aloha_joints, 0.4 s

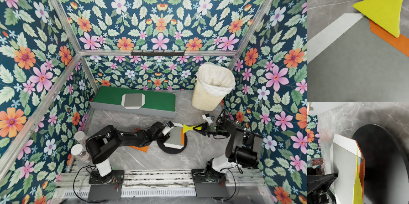R joints -23 86 44 -49 -63 -9, 259 -254 118, 33 82 -47, -6 -48 -88, 7. L joints -57 99 47 17 2 1, 243 -78 89, 41 -69 -60, -86 -51 0, 0. Camera -146 42 898, 64 -2 -77, -2 -100 1
[-0.999, 1.733, 0.813, 0.288, 0.038, 0.018, 0.00, -0.403, 1.509, 0.763, -0.847, -1.097, -0.157, 0.08]

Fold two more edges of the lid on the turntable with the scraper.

[-0.997, 1.738, 0.811, 0.247, 0.030, 0.017, 0.00, -0.410, 1.518, 0.729, -0.843, -1.094, -0.173, 0.00]
